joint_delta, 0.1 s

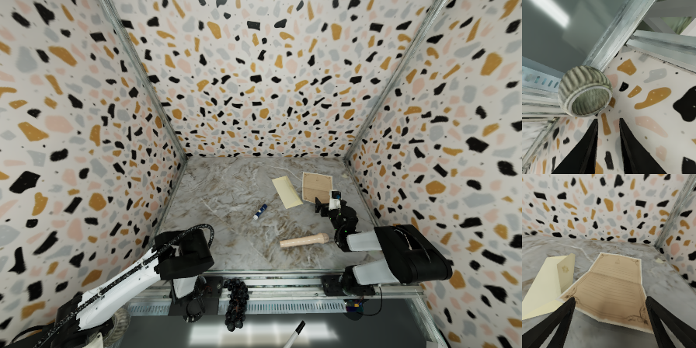R joints 4 88 11 63 3 -3, 356 -287 103, 97 2 -25, 4 -100 6, 94. L joints 120 63 46 -42 8 -104, -119 553 140, -14 50 -85, -64 61 47, 28. Camera -53 60 794, 64 -2 -77, -1 -100 1

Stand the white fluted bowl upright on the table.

L520521528478517490499
